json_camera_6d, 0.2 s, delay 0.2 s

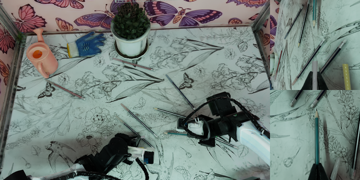R 207 167 846, -47 34 82, 12 -89 44, 6. L 10 180 841, 59 -28 76, 3 95 32, 8. Camera 893, -1 -42 -91
{"right": {"position": [0.207, 0.167, 0.846], "rotation": [-0.874, -0.308, -0.376, 0.125, -0.889, 0.440], "gripper": 0.006}, "left": {"position": [0.010, 0.180, 0.841], "rotation": [0.808, 0.162, -0.567, 0.033, 0.947, 0.319], "gripper": 0.008}}

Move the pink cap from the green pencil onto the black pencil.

{"right": {"position": [0.194, 0.155, 0.846], "rotation": [-0.797, -0.439, -0.415, 0.274, -0.875, 0.399], "gripper": 0.000}, "left": {"position": [0.025, 0.173, 0.826], "rotation": [0.764, 0.178, -0.620, 0.052, 0.941, 0.335], "gripper": 0.000}}
